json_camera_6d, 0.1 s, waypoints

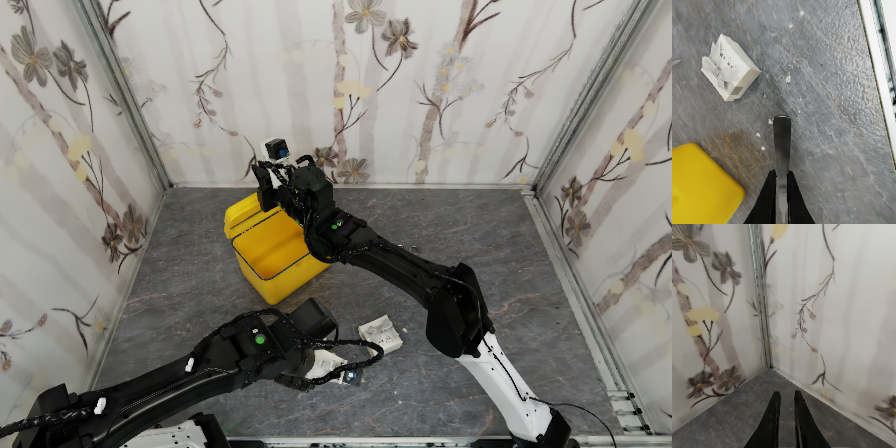R -163 -117 836, -66 -59 47, 75 -47 46, 12. L -39 268 764, 30 40 87, -28 90 -32, 9. Camera 879, 1 -64 -77
{"right": {"position": [-0.163, -0.117, 0.836], "rotation": [0.052, -0.655, -0.753, 0.748, -0.474, 0.464], "gripper": 0.012}, "left": {"position": [-0.039, 0.268, 0.764], "rotation": [0.911, 0.152, -0.383, -0.284, 0.905, -0.317], "gripper": 0.009}}

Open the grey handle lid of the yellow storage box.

{"right": {"position": [-0.175, -0.106, 0.874], "rotation": [-0.018, -0.680, -0.733, 0.747, -0.497, 0.442], "gripper": 0.012}, "left": {"position": [-0.039, 0.267, 0.763], "rotation": [0.912, 0.154, -0.380, -0.284, 0.905, -0.317], "gripper": 0.004}}
